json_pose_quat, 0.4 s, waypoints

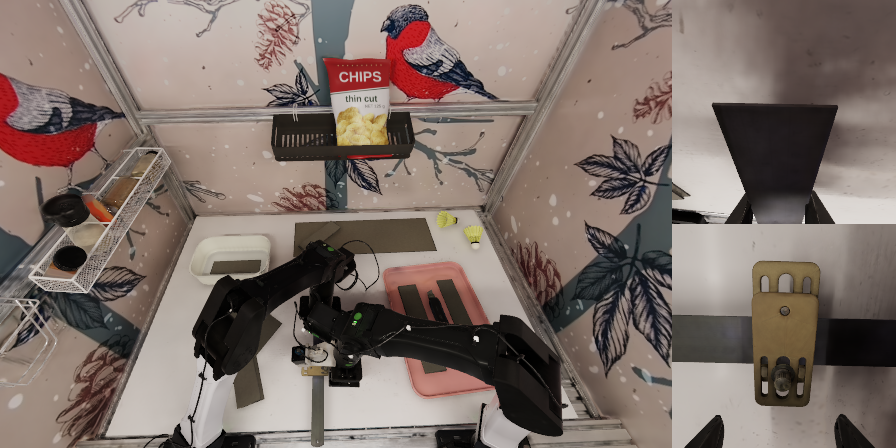R 158 13 74, 3 18 -98, 100 1 3, 63. L 254 62 63, -26 9 -96, 1 -100 -10, 27. Camera -62 18 811, 68 -1 -73, -2 -100 -1
{"right": {"position": [0.158, 0.013, 0.074], "rotation": [0.055, -0.700, -0.708, -0.076], "gripper": 0.063}, "left": {"position": [0.254, 0.062, 0.063], "rotation": [0.048, -0.990, -0.010, 0.131], "gripper": 0.027}}

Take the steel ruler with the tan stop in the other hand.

{"right": {"position": [0.158, 0.028, 0.063], "rotation": [0.045, -0.704, -0.706, -0.060]}, "left": {"rotation": [0.047, -0.990, -0.010, 0.130], "gripper": 0.013}}
